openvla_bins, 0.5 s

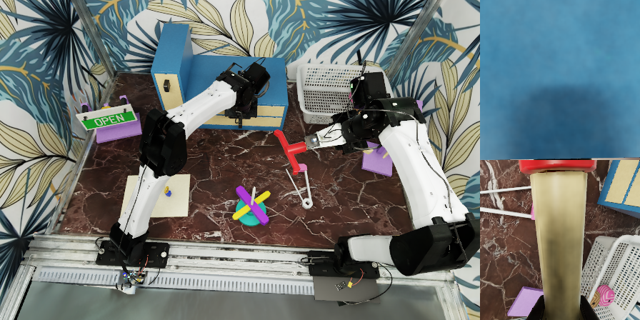R 256 -58 761, -14 13 98, -27 -96 9, 21. L 3 -162 952, -1 6 100, 100 4 1, 14. Camera 848, 2 -52 -86

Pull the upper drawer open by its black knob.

128 128 128 128 128 128 0 126 149 115 125 128 128 0
